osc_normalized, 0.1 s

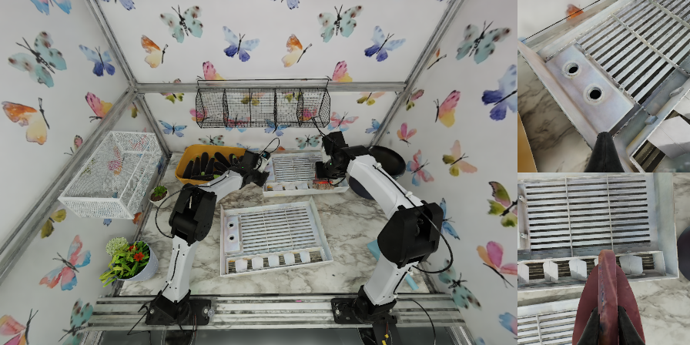R 450 -228 175, 45 -4 -89, 0 -100 5, 17. L 528 18 71, 56 -44 -71, -62 -79 0, 0. Camera -53 42 802, 63 0 -77, -1 -100 0

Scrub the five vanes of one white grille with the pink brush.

[0.000, 0.000, 0.000, -0.007, 0.001, -0.003, 1.00, -0.005, 0.000, -0.001, 0.000, 0.000, 0.000, 1.00]
